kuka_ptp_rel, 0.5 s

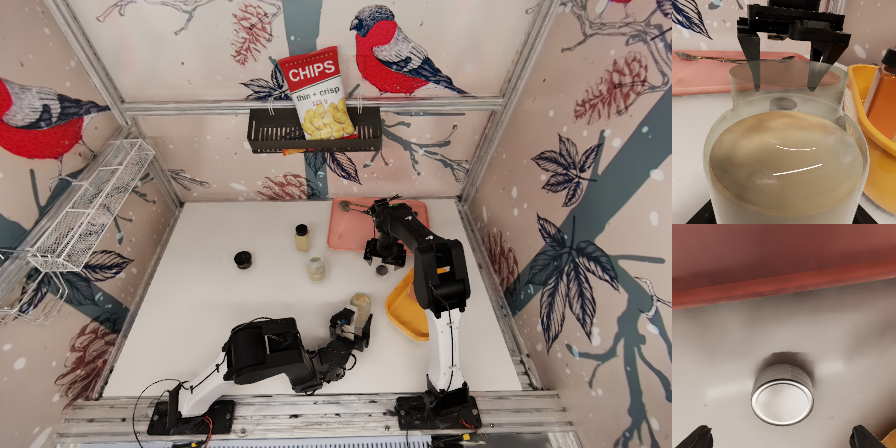R joints 14 124 100 -66 1 28, 407 -210 48, 0 0 -100, -26 -96 0, 72. L joints -74 134 49 77 -46 -12, 245 -122 43, 88 -47 -10, -46 -88 9, 63. Camera -124 -55 883, 65 0 -76, -2 -100 -1

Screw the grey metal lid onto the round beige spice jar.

R: PTP_REL {A1 0.03, A2 1.20, A3 -1.54, A4 2.42, A5 0.26, A6 0.02}
R: GRIP(62.8)
L: GRIP(47.3)
